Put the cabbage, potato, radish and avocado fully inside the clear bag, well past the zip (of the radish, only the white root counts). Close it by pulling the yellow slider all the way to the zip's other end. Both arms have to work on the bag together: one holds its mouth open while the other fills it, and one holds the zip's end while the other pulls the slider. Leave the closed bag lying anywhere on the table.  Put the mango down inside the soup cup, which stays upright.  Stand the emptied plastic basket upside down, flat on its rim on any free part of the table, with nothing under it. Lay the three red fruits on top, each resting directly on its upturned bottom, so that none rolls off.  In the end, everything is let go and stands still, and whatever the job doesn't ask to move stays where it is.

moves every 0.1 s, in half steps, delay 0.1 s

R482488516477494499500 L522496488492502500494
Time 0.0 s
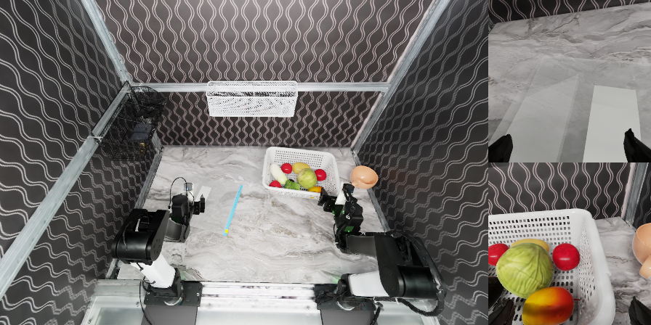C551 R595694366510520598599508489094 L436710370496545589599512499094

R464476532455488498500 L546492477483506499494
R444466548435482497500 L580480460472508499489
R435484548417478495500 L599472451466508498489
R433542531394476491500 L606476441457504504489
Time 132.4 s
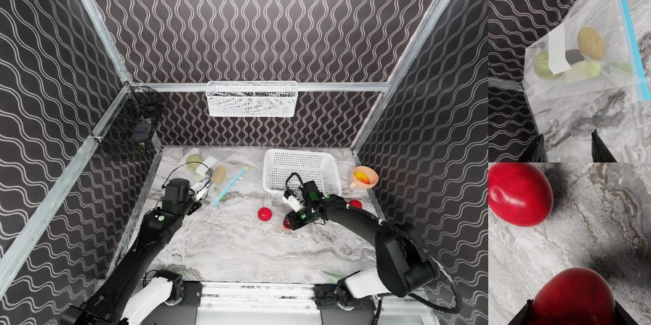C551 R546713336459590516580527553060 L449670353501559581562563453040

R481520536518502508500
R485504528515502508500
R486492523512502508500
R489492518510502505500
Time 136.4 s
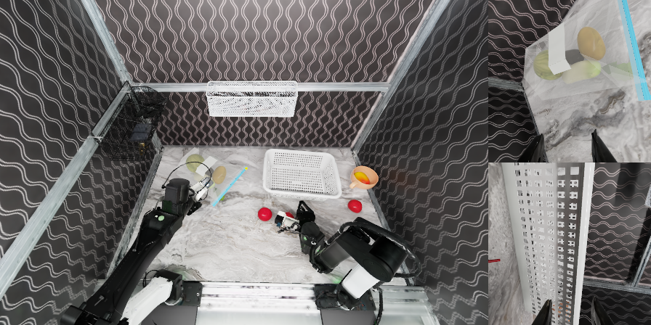C551 R560698353505518598497402518033 L449670353501559581562563453040

R514476506508510503500
R513480505508508503500
R508486506504506502500
R504488504
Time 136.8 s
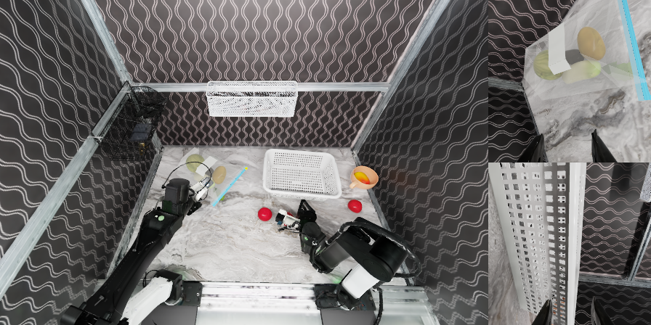C551 R562696353508515599498401515033 L449670353501559581562563453040

R500492503
R497494503
R497500503
R497506503
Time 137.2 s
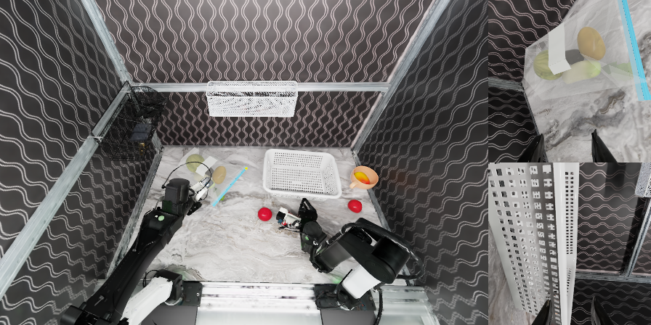C551 R562694354509512599500401513033 L449670353501559581562563453040

R497508500
R499508499
R499508499
R499506499
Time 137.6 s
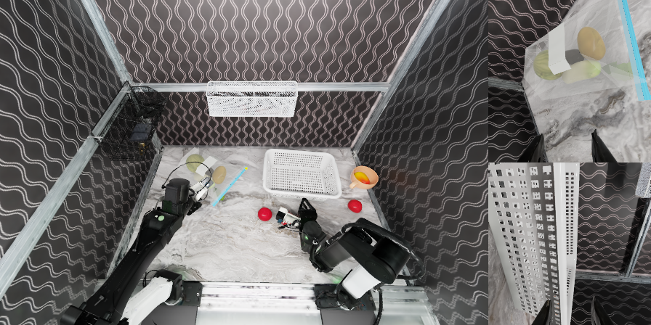C551 R562695354509513599499401513033 L449670353501559581562563453040

hold
hold
hold
R501508518
R502512538
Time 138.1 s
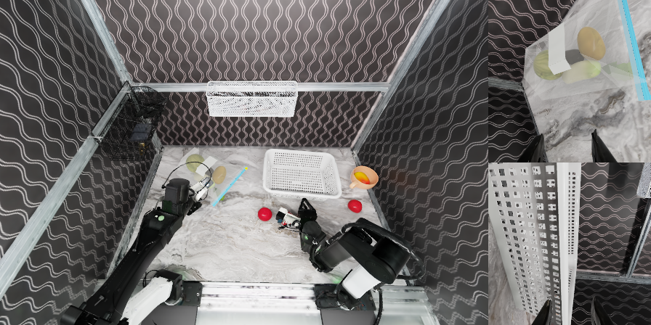C551 R562695354510513599499401514033 L449670353501559581562563453040

R502514550
R498506551
R492496542506494503500
R492492539507494502500
